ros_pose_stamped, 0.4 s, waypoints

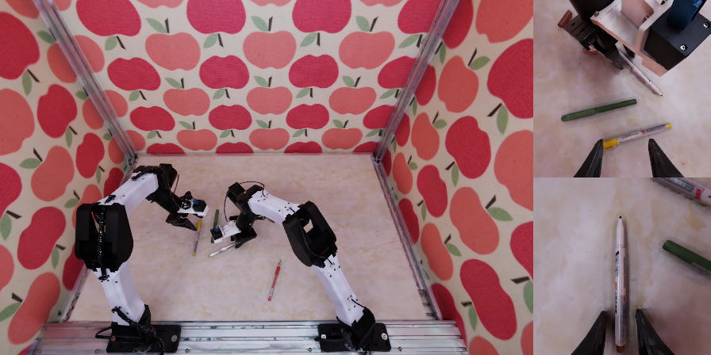R 300 60 15, -24 37 -90, 88 47 -4, 31. L 337 190 96, -15 -55 -82, -97 25 1, 47. Camera -117 -56 886, 64 0 -77, -1 -100 -1
right_pose: {position: {x: 0.2999, y: 0.0596, z: 0.0149}, orientation: {x: -0.504, y: -0.833, z: -0.099, w: 0.205}}
right_gripper: {position: 0.0312}
left_pose: {position: {x: 0.3375, y: 0.1903, z: 0.0956}, orientation: {x: 0.585, y: -0.753, z: 0.181, w: 0.241}}
left_gripper: {position: 0.0467}

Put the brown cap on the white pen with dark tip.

right_pose: {position: {x: 0.3000, y: 0.0639, z: 0.0127}, orientation: {x: -0.495, y: -0.839, z: -0.104, w: 0.202}}
right_gripper: {position: 0.0315}
left_pose: {position: {x: 0.3374, y: 0.1904, z: 0.0955}, orientation: {x: 0.585, y: -0.753, z: 0.181, w: 0.241}}
left_gripper: {position: 0.0468}
